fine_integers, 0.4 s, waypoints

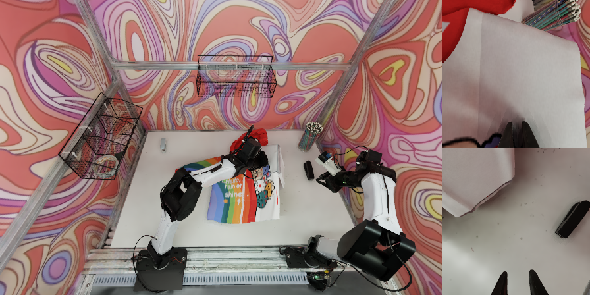R 261 -362 198, 46 33 -82, 57 -82 -2, 19. L 381 -154 171, 44 -71 -54, -14 -65 74, 8. Camera -126 66 878, 64 -1 -77, -1 -100 0
26069,-36167,19778,-27053,-8322,-8340,1897,38115,-15443,17052,22068,754,5922,762

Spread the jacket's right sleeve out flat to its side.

26101,-36137,19829,-27071,-8297,-8388,2018,38947,-8935,16302,22813,432,6391,264
